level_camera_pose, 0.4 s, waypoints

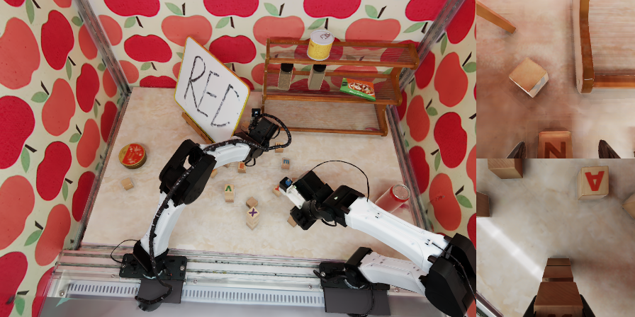R 177 866 309, -23 94 24, 74 1 68, 30. L 51 905 620, 4 71 70, 100 0 -6, 56. Camera 955, -1 86 51, 100 1 0
R544717327477594524574501568030 L513726405504571570600500494056

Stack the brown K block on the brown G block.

R544716327477594525574500567016 L513727405504571570600500495055
